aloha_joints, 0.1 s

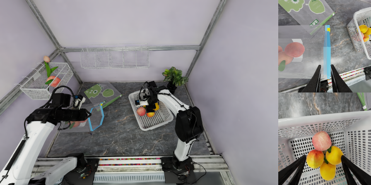R joints 21 107 88 -58 -17 -79, 359 -117 116, 10 36 -93, 97 15 17, 90. L joints 1 62 66 -67 15 -1, 245 263 215, 43 -26 -86, -8 -96 25, 21. Camera -52 -61 791, 64 -1 -77, -2 -100 0
[0.019, 1.089, 1.160, -1.175, 0.254, -0.021, 0.23, 0.360, 1.864, 1.535, -1.010, -0.298, -1.371, 1.00]

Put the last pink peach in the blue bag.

[0.019, 1.089, 1.160, -1.175, 0.254, -0.021, 0.18, 0.362, 1.874, 1.537, -1.028, -0.300, -1.370, 1.00]
